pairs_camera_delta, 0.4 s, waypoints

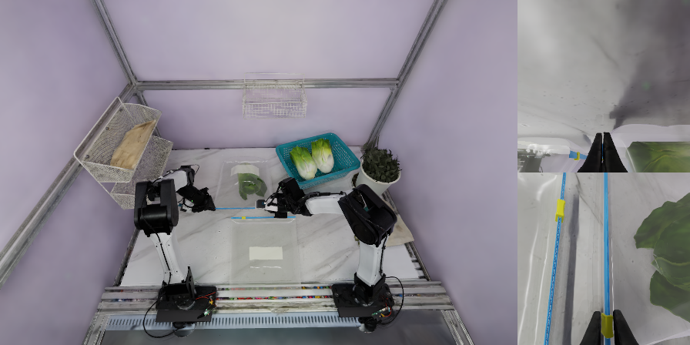R 37 155 966, -63 23 74, -1 -96 28, 10. L -204 159 974, 50 56 66, -1 -76 65, 1. Camera 874, -1 -65 -76

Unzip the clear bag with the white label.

R: position x=-40 y=+0 z=+0 rotation rx=+0.0 ry=-0.2 rz=-0.1 grip=-3 | L: position x=+0 y=+0 z=+0 rotation rx=-0.1 ry=-0.5 rz=+0.1 grip=-1
